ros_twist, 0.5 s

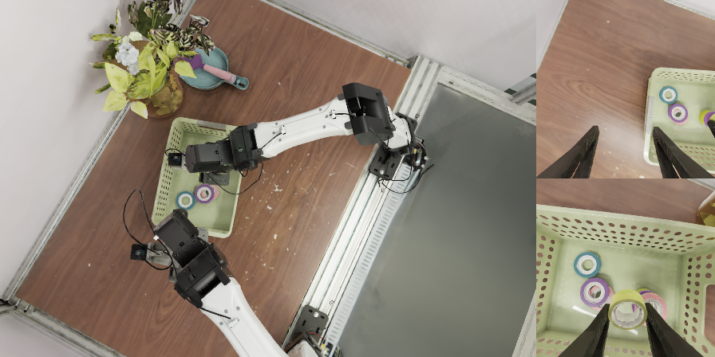R 440 8 83, 46 20 -86, 43 -90 1, 42. L 374 214 167, 42 20 -88, 39 -92 -2, 69. Camera 213 79 942, 8 -14 -99, -89 -45 0

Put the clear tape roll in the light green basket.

right_twist: {linear: {x: 0.031, y: 0.026, z: -0.105}, angular: {x: 0.03, y: -0.06, z: 0.00}}
right_gripper: {position: 0.000}
left_twist: {linear: {x: -0.031, y: 0.062, z: -0.005}, angular: {x: -0.05, y: 0.10, z: -0.09}}
left_gripper: {position: 0.070}
